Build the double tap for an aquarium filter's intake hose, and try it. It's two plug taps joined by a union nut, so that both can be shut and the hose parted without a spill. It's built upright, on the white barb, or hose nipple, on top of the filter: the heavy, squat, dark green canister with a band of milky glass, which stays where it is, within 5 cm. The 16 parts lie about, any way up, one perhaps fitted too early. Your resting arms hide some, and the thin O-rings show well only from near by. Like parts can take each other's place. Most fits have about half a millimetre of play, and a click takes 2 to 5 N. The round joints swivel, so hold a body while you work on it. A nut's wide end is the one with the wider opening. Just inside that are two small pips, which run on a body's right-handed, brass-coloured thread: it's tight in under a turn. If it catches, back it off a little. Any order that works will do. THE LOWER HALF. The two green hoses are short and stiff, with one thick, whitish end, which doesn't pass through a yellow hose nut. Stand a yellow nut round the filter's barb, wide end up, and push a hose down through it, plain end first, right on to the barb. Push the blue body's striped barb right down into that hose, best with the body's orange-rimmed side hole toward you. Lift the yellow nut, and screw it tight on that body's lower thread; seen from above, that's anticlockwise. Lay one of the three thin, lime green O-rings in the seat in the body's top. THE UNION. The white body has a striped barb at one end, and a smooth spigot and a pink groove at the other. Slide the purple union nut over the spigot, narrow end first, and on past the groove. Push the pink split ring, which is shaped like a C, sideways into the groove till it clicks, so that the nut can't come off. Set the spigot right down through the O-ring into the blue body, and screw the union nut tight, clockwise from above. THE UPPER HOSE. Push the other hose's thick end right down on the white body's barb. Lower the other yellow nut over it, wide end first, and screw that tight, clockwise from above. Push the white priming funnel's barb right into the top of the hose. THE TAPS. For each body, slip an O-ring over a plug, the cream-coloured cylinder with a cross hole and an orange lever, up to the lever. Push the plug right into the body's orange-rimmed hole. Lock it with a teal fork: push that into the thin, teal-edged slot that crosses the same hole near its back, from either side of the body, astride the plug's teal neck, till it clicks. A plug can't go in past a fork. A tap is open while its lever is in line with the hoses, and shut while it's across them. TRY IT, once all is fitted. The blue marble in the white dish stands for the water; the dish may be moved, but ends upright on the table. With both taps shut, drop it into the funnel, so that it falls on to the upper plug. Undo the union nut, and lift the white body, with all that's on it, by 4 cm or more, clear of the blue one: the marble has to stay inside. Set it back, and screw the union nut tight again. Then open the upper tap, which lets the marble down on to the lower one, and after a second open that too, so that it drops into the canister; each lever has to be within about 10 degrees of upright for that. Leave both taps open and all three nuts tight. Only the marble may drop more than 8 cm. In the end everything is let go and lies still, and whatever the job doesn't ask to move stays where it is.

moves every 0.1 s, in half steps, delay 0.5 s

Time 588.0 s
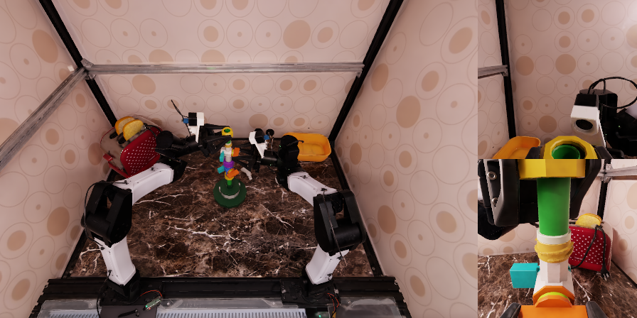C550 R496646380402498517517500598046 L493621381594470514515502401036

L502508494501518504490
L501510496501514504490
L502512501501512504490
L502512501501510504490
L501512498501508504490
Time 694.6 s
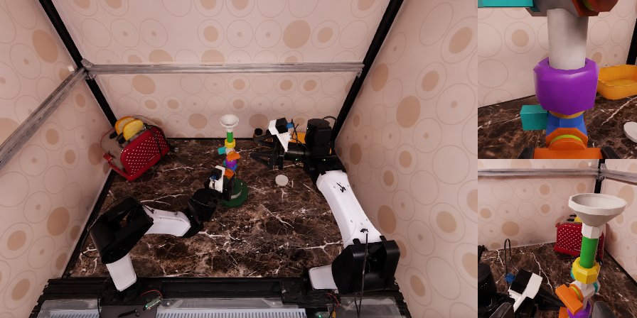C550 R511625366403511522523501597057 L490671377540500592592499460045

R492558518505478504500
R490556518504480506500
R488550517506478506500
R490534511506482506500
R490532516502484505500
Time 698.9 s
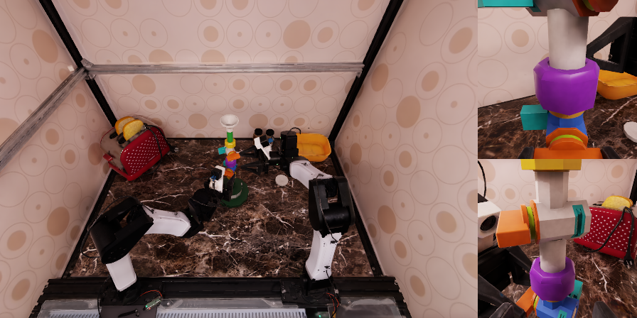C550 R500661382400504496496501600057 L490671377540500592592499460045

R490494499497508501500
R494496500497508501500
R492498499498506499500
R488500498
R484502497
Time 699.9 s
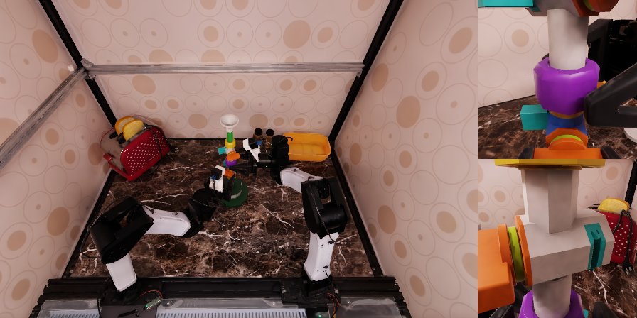C550 R491659381400503500500500600057 L490671377540500592592499460045

R503502503498506499500
R503502503498506499500
hold
hold
R503494499
R503492499
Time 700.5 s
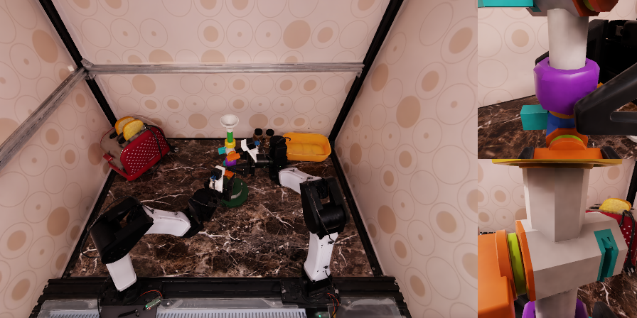C550 R490660381400503500500500600057 L490671377540500592592499460045

R501492496
R501492496
R501492498
R501492498
R500494500
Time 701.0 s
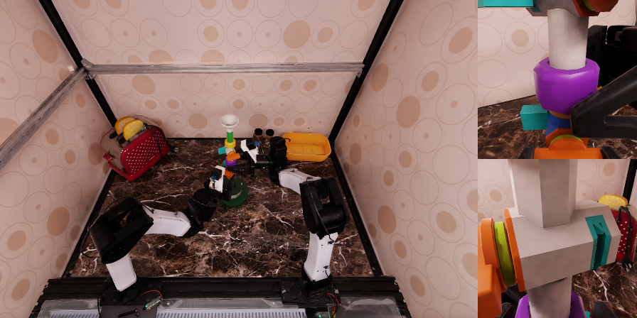C550 R490661382400504502502502600057 L490671377540500592592499460045

hold
hold
hold
R500498500500500500473
R502498501500500500473
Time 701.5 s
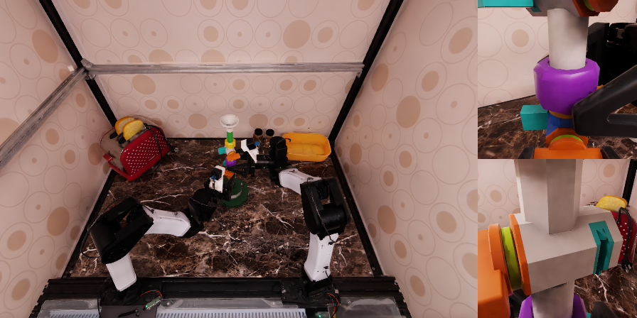C550 R490660381400503502502501600057 L490671377540500592592499460045

R500498500500500500485
R500498500500498500491
R500498500500498500491
R500498500500498500491
hold
hold
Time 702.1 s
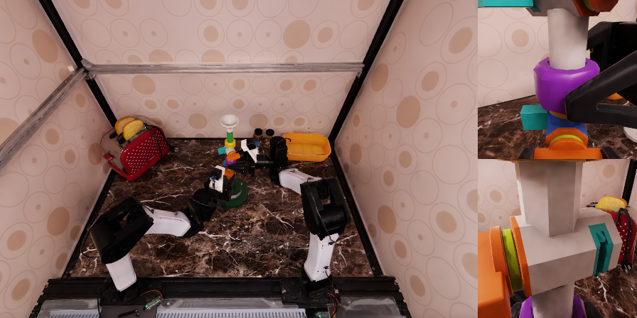C550 R490660381400503502502501600041 L491671377540500592592499460045

R504502501 L510502495500516500490
R508508501499498496490 L520502490498532499490
R506506500499496496490 L521502488498546499490
R504504495499492497490 L520504486499558502490
R501504492500490500490 L517504483501564503490
R501504492502490501490 L517504483501564503490
R501504492504488501490 L515506482501562503490
R501504492504488501490 L513508481501562504490
R500504494504488501490 L513508481501560504490
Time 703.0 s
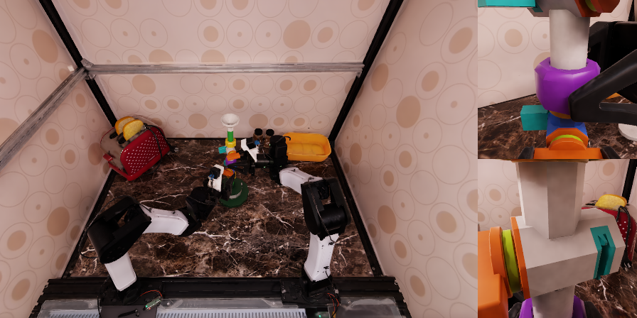C550 R490660382400505502502502600040 L490671377550501587587498450045

R499504497504490501490 L512508485501558504490
R498504499502492501490 L511510487501558503490
R500504500500494500490 L509510486501558503490
L508510488501558503490
R499504502498496499490 L507510487499556504490
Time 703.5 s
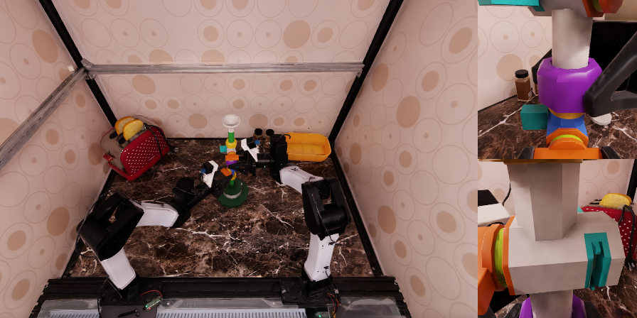C550 R491660381400505499499502600040 L489671378573501569569498427045

R499504502 L505510487499556502490
R499504502498496499490 L502510488499556502490
R499504502498496499490 L502510488501556503490
R499504502 L502510488501556503490
R500504500498496499490 L500510487501556503490
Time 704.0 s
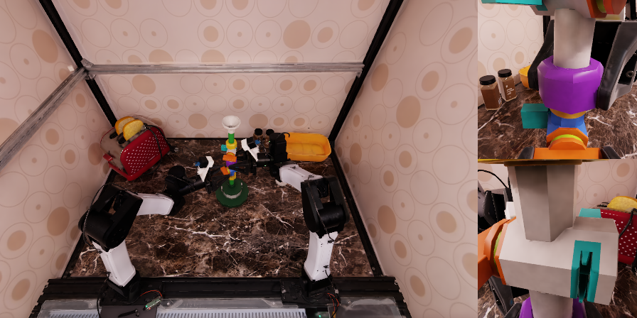C550 R491660380400505494494500600040 L488671379590501544544497410045

R501504498498494499490 L500512489500556500490
R500504500 L499510491500550500490
R501502503 L499508496502542501490
L499508496502534501490
L500506500503528499490
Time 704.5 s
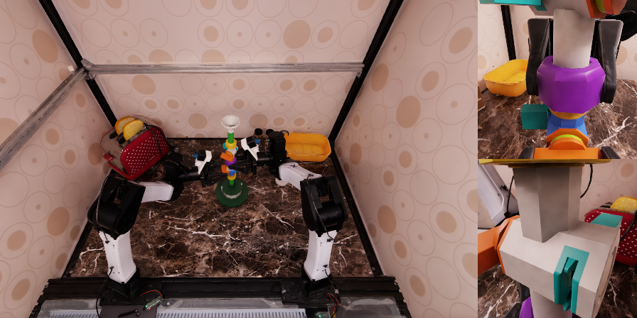C550 R491660381400504491491500600040 L488671381599501516516497401045

R499502504501498498490 L501504504504522499490
R498502506 L500504506504518499490
R499502504 L501504504504512499490
L500504500505508498490
L501504498505506498490
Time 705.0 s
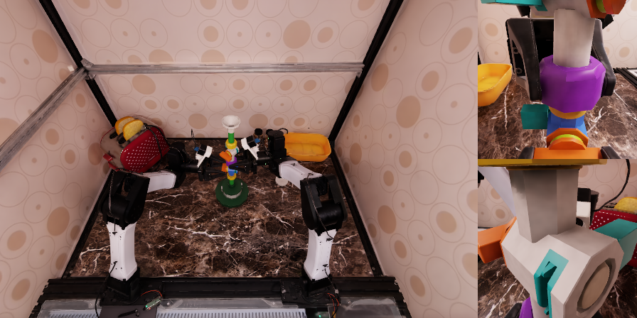C550 R491660381401504489489501599040 L488671382600501491491496401045

L500504500505506498490
L500504500505504498490
hold
hold
hold
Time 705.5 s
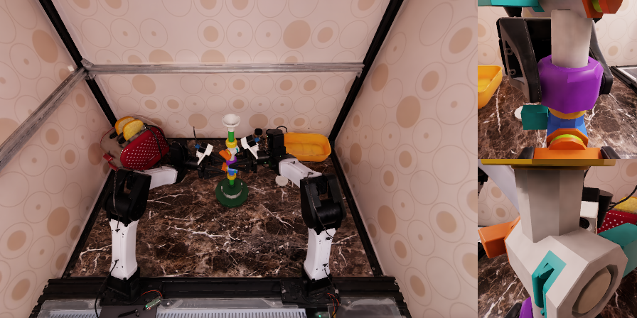C550 R491660381401505488488500599040 L488671383599501485485496401045

hold
hold
hold
R499500502500502500533
R499500502500502500533
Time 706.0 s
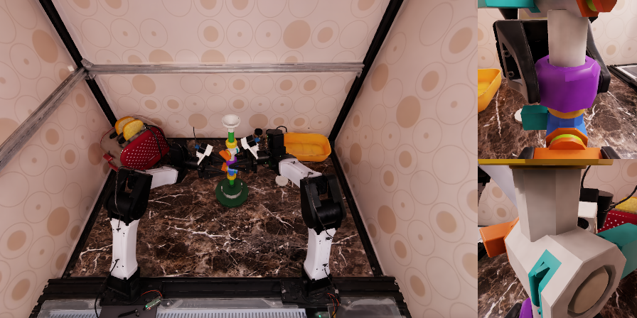C550 R491660381401505487487500599040 L488671383599500483483500401045

R500500500500502500521
R500502500
R499494508502514501500 L504498508500486500490
R496488518503528503500 L507494515503472499490
R500484519503542503500 L504494514503458499490
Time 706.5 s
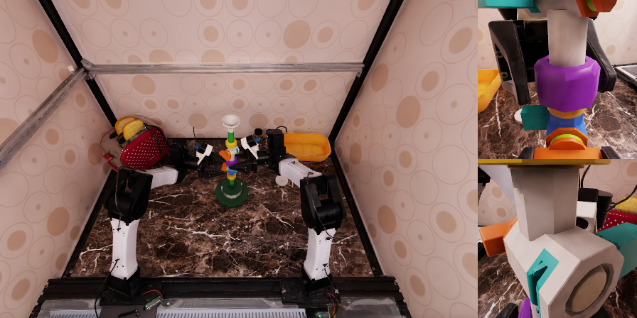C550 R491660381401505488488500599061 L488671383599500483483500401045

R502464518509550505500 L500494513501444498490
R502450511513552507500 L499494510497438497490
R501450509513554507500 L499494510497436497490
R502458511511554506500 L498494512496436499490
R505468515509556505500 L496494511496436499490
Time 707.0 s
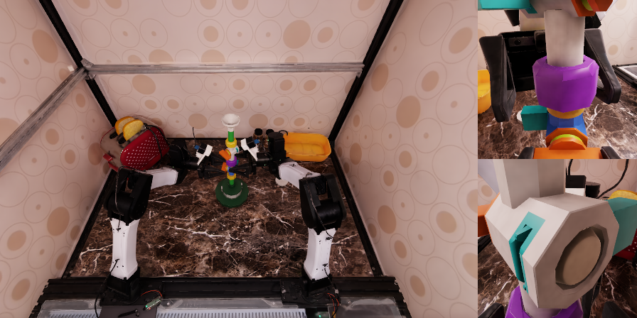C550 R491664383400506496496504600072 L488671383599500486486501401045

R507470515509556505500 L495496513496434499490
R510470514509556505500 L493496513497434497490
R510468508509550505500 L495498507496440499490
R509466505509542505500 L496498505496448499490
R508468501509536505500 L499500504496456499490
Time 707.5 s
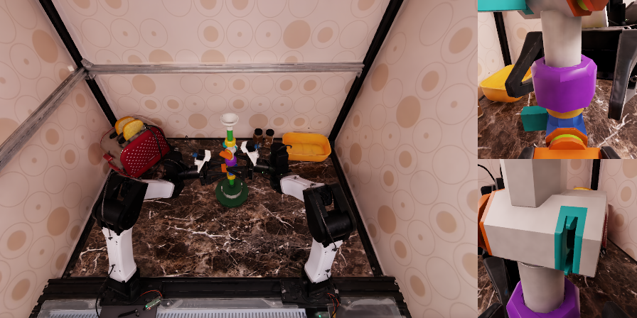C550 R491663384405507529530503595072 L487671381598500520520501402045

R508470503509526505500 L496500505496468499490
R505472498507518505500 L497502501496474501490
R504472495509514505500 L501502496496478501490
R498472487507512505500 L505504493496480501490
R496470486509508505500 L503504492496482501490
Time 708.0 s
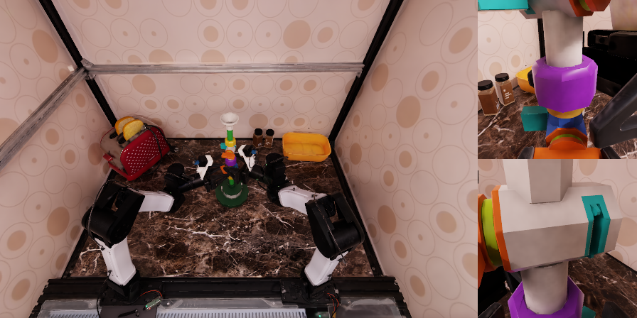C550 R491663384415508552552503585072 L488671380590500544544500410045

R500468489509504505500 L502504494496488501490
R503470492509504505500 L502504494496490501490
R503470492509502505500 L502504494496492501490
R503470492509502505500 L502504494496494501490
R501468492509500505500 L502504494496494501490
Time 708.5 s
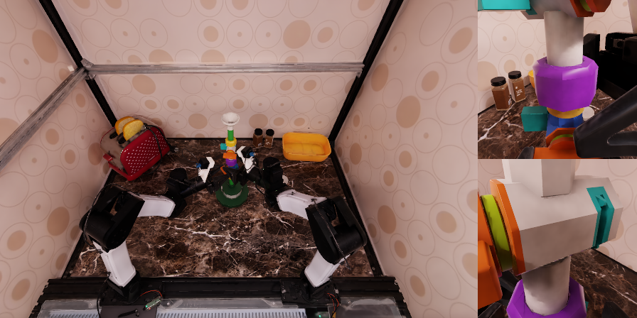C550 R491663384421509560560503580072 L488671380585499553553500415045

R501472492509500503500 L502504494496494501490
R499482496506500502500 L502504494496494501490
R499494497 L502504494496494501490
L502504494496494501490
R500504500 L502504494496494501490
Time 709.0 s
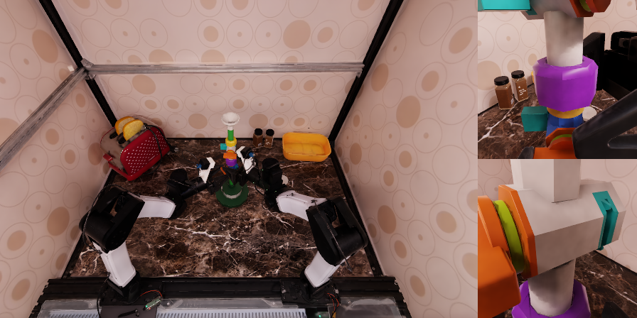C550 R491662384422508562562502578072 L488671380583499555555500417045

R500504500 L502504494496494501490
R500504500 L502504494496494501490
R500504500 L502504494496494501490
R500504500 L502504494496494501490
R498504499 L502504494496494501490
L502504494496494501490
L502504494496494501490
L502504494496494501490
L502504494496494501490
L502504494496494501490
L502504494496494501490
L502504494496494501490
L502504494496494501490
R500500500500500500460 L502504494496494501490
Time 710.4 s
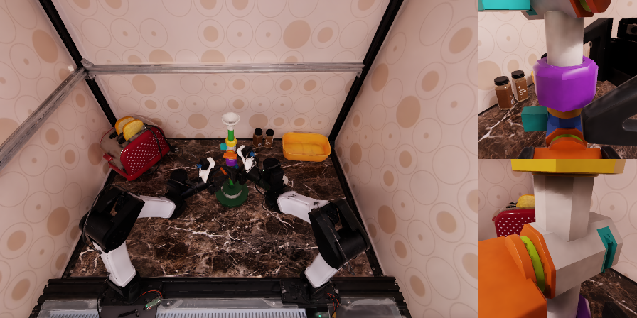C550 R491659383422505562562501578072 L488671380583499555555500417046

R500500500500500500460 L502504494496494501490
R500500500500500500478 L502504494496494501490
R497502497500498500491 L502504494496494501490
R497500497500498500491 L502504494496494501490
R497500497500498500491 L502504494496494501490
L502504494496494501490
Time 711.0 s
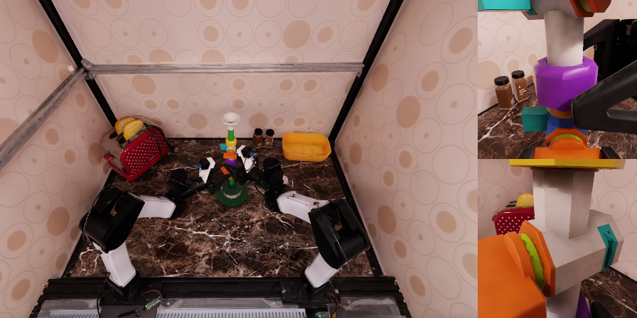C550 R492659383422505563563501578047 L488671380583499555555500417046

L502504494496494501490
R493502489500484500490 L504506489495508502490
R490504482501470498490 L507510481495522502490
R488504479501458498490 L507510481494534504490
R488504481501450498490 L506510483494546504490
R486504485499448497490 L505510487494550504490
R486506485498446499490 L503510486494550504490
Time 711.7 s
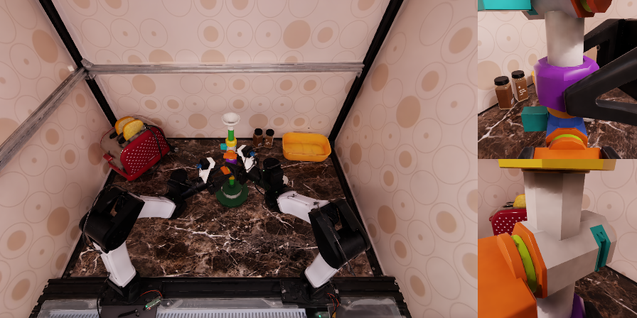C550 R492659383422505563563501578040 L488671380583499555555500417046

R489506483498446499490 L501510485494550504490
R491506484498446499490 L500510487494548504490
R494504487499452497490 L501510490497544503490
R494504492499458497490 L501508492497536503490
R496504494498464499490 L499508496497530503490
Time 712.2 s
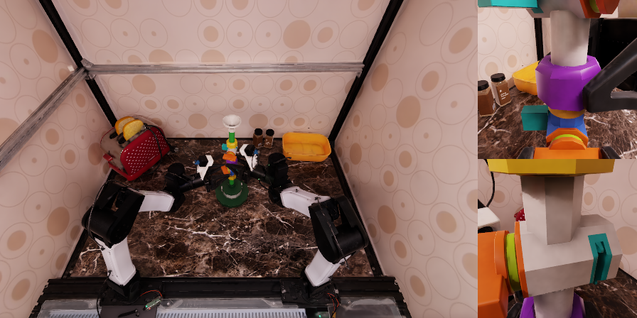C550 R492659382410505543543500590040 L488671380594500535535499406045

R498504499498472499490 L498506499497522503490
R499502504500478500490 L499504504499516502490
R500502506500484500490 L500504506499510502490
R499502508500488500490 L501504504
R500502506500492500490 L499504502
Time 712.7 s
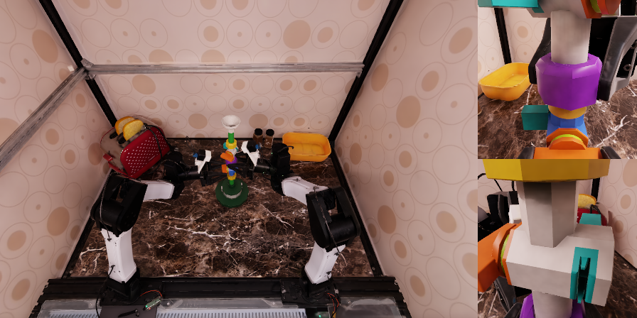C550 R492659381403505522522500598040 L488671381599500513513499401046

R499502508
R499502508 L499504504
R499502508 L501504504
R499502508 L501504504
R499504508 L501504503
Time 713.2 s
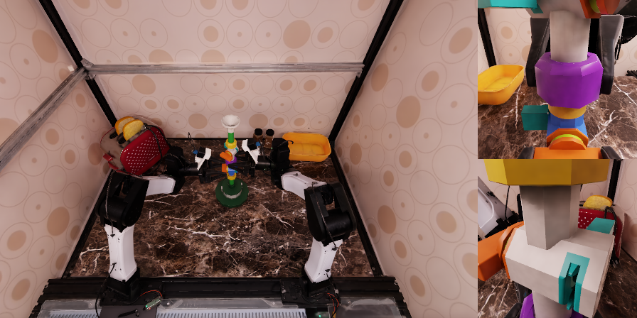C550 R491659381401505512512500599040 L488671382600500503503499400046

R500504506 L499504502
R501504504
R501502504
R501502504
R501502504
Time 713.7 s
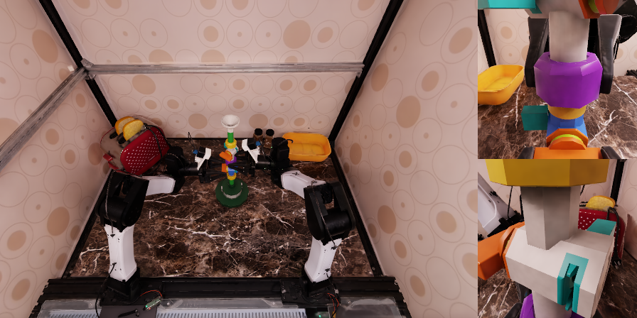C550 R491658382401505509509500600040 L487671382600500503503500400046

R501502504
R501502504
R501502504
R501502503
hold
hold
R501502503500502500519
R502502501500502500519
R500500500500500500513
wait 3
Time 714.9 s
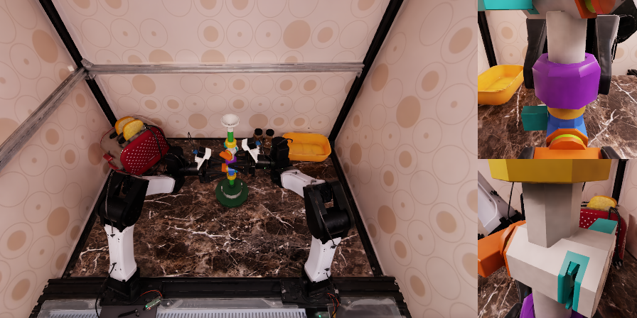C550 R491659382400505509509501600042 L487671382600500503503500400046

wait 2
R513500492500496500500
R528502486500494500500
R544498484
R557494482
R560482472497502501500
R558464461499504504500
R550436448502506507500
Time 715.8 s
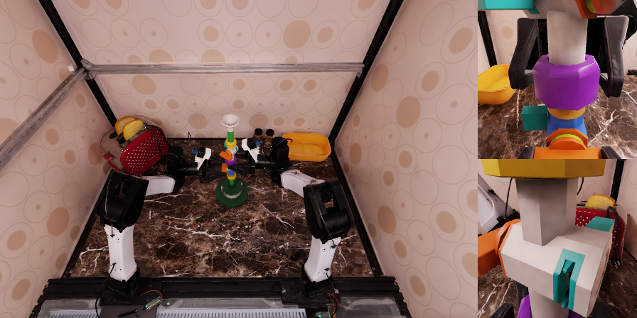C550 R491659382401505509509500600058 L487671382600500504504500400046

R545418444503506510500
R536406458503510510496
R528404476502514511500
R512416496500512511500
R502428511498512512500
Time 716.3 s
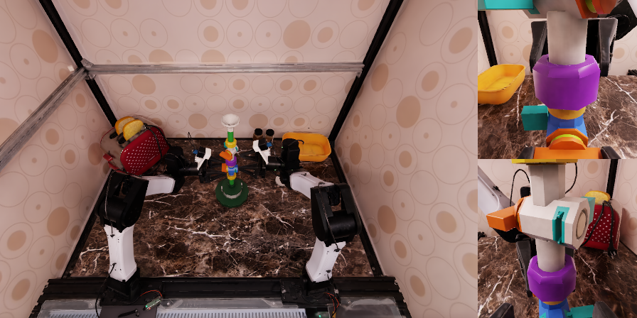C550 R503658380401505512512503599058 L487671382600500504504500400046

R492438523501510509500
R488438528506510508500
R484454522504506506500
R480474514
R480488510
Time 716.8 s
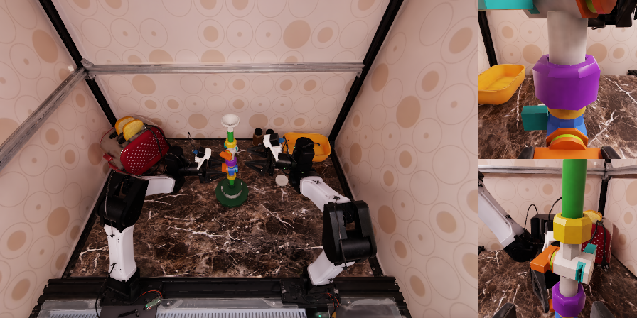C550 R507644375401499517517501599054 L487671382600500504504500400046

R485490507
R491490507
R496490505
R498492506
R498492506
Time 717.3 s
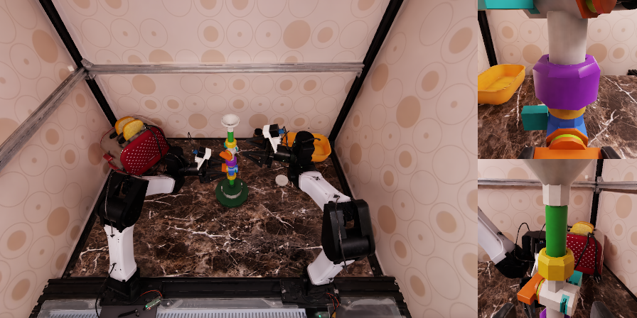C550 R505636379402496520520499598054 L487671382600500504504500400046

R499492504
R499494504
hold
hold
hold
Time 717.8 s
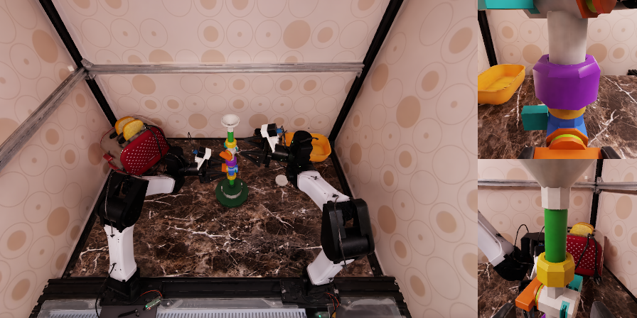C550 R504636379402495521521499598054 L487671382600500504504500400046

hold
hold
R481500506
R466500512501502498500
R468502512
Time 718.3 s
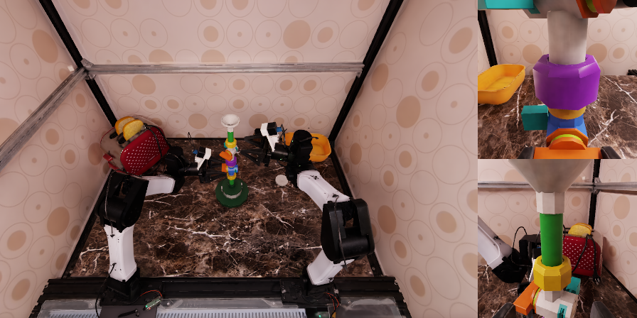C550 R504635380402495522522501598054 L487671382600500504504500400046

R473504512
R480504510503502499500
R478502509
R477502505
R482500504
R484498503506500500500
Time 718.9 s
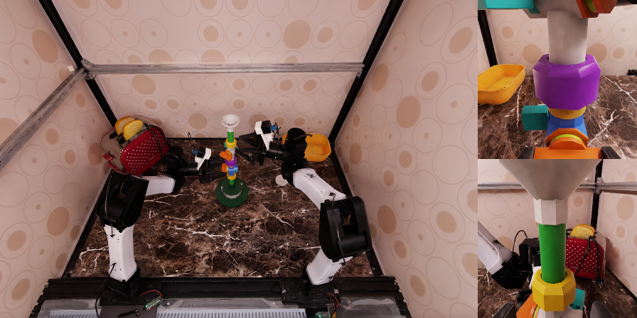C550 R499635381402495521521502598054 L487671382600500504504500400046

R484498503506498500500
R484500503506498500500
R487500502506498500500
R493498502506500500500
R497496501506500500500
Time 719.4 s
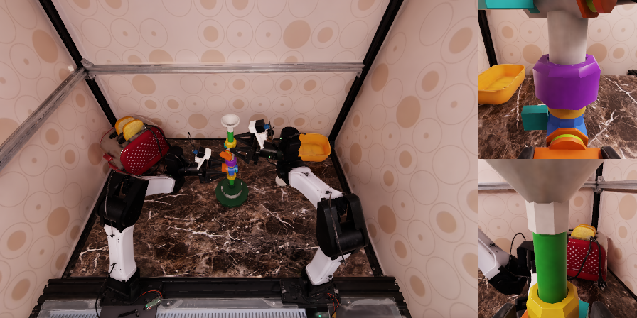C550 R494635381402496521521503598054 L487671382600500504504500400046

R500496500506500500500
R500498500506500500500
R500498500506500500500
R500498500506500500500
R500498500504500499471
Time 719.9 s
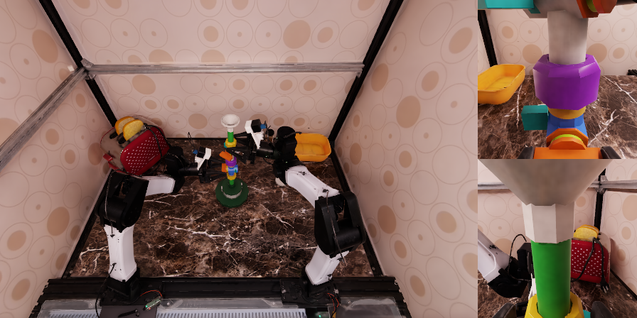C550 R491635382402496520520503598054 L487671382600500504504500400046

R500500500504500499471
R500500500503500499485
R500500500503500499491
R500500500500500500491
R500500500500500500491
hold
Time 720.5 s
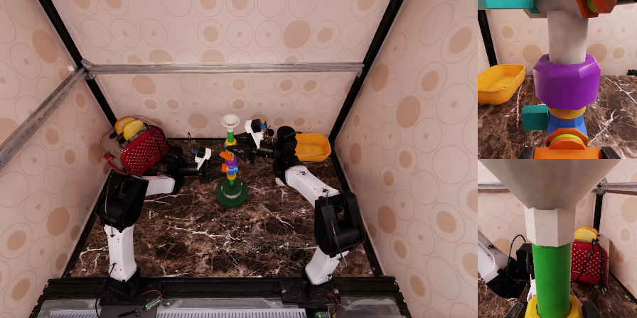C550 R491635382402495520520501598038 L487671382600500504504500400046

hold
R500492500498500499490
R500486500494500498490
R500474500
R501460498
R501452496
R502446494
R503442492
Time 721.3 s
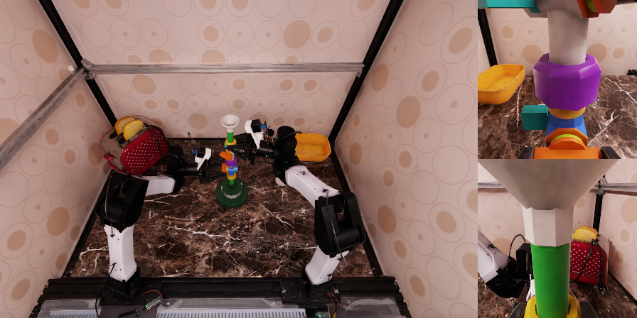C550 R491634382402496520520501598035 L487671382600500504504500400046

R503438491504500501490
R504436489506500502490
R505434487508500503490
R505448487
R505462487
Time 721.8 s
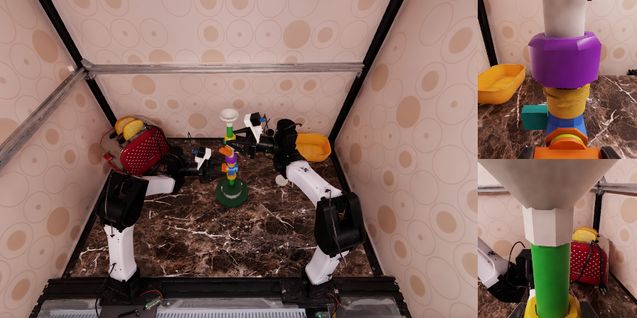C550 R491629383402497520520503598035 L487671382600500504504500400046

R505474487
R505476487
R505474487
R505474487
R505474487
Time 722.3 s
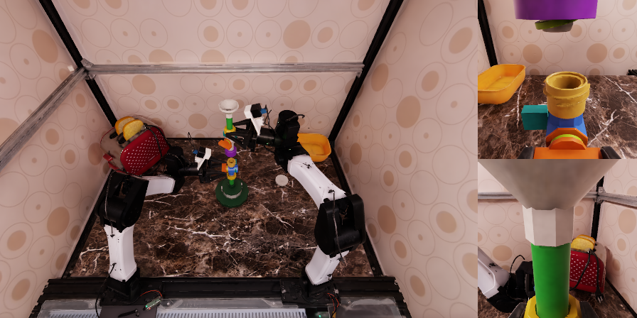C550 R491622384402496520520500598035 L487671382600500504504500400046

R505476487
R503482491
R501492496
hold
R499506504
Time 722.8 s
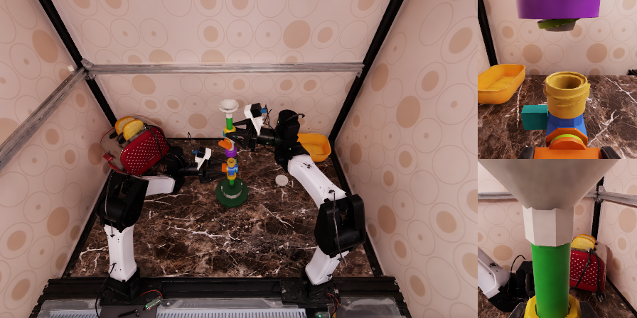C550 R491621383402497520520501598035 L487671382600500504504500400046

R499506504
R499506504
R499506504
R499506504
R499506504
